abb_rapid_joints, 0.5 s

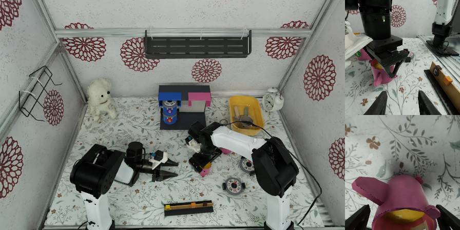R joints 35 115 83 -62 -1 -3, 296 -85 49, 0 -1 -100, 63 -78 1, 93. L joints -19 110 30 53 73 23, 248 47 94, -9 -99 -12, -100 8 4, 41. Camera -124 62 897, 64 -1 -77, -2 -100 0
T_ROB_R: MoveAbsJ [35.5,114.7,82.7,-62.0,-0.9,-2.9], vmax, fine, tool0;
T_ROB_R: g_MoveTo 93.2;
T_ROB_L: MoveAbsJ [-19.5,110.3,29.9,53.3,73.4,22.5], vmax, fine, tool0;
T_ROB_L: g_MoveTo 41.1;

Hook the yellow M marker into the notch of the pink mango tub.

T_ROB_R: MoveAbsJ [35.2,113.0,89.7,-71.3,-1.1,-2.8], vmax, fine, tool0;
T_ROB_R: g_MoveTo 95.2;
T_ROB_L: MoveAbsJ [-29.3,61.6,33.3,-25.5,37.6,48.0], vmax, fine, tool0;
T_ROB_L: g_MoveTo 36.6;
